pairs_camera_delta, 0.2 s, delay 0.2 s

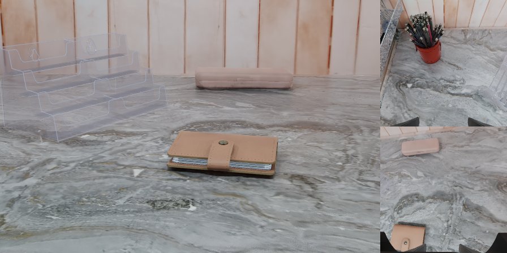R 161 -142 463, 2 57 82, 99 9 -9, 50. L -358 -187 493, -1 44 90, 100 3 0, 74. Camera 187, 0 -96 -29

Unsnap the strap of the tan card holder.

R: position x=-43 y=+53 z=-18 rotation rx=-10.5 ry=+3.4 rz=+0.9 grip=-2
